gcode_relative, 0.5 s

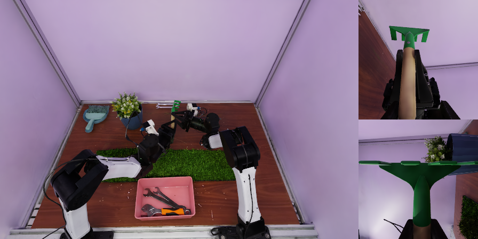R 482 -40 186, 34 93 12, 0 13 -99, 17. L 411 -38 199, 86 -51 -3, -5 -13 99, 46. Camera -108 -41 859, 64 -3 -76, -3 -100 1

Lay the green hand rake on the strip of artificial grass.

T1 G91 G1 X0.2 Y-0.7 Z0.5 A0.0 B-0.3 C-0.1 S0.0
T2 G91 G1 X3.6 Y-2.5 Z-1.1 A0.1 B-0.2 C0.3 S0.0
